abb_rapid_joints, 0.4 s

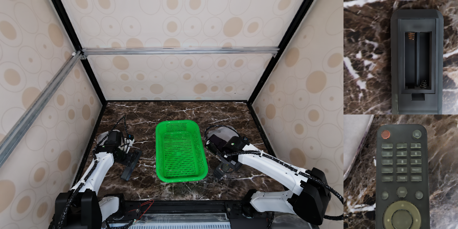R joints 42 74 56 -73 35 93, 209 -245 152, 38 -43 -82, -76 -64 -1, 73. L joints 2 67 39 -43 6 22, 241 295 83, 34 -10 -94, -35 -94 -3, 64. Camera -129 65 881, 65 -1 -76, -1 -100 1
T_ROB_R: MoveAbsJ [42.5,73.5,56.0,-73.2,35.1,92.9], vmax, fine, tool0;
T_ROB_R: g_MoveTo 73.1;
T_ROB_L: MoveAbsJ [2.1,66.6,38.8,-42.6,6.0,21.8], vmax, fine, tool0;
T_ROB_L: g_MoveTo 64.5;

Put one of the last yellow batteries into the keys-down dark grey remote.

T_ROB_L: MoveAbsJ [12.7,77.6,50.1,-50.7,5.7,51.8], vmax, fine, tool0;
T_ROB_L: g_MoveTo 25.9;
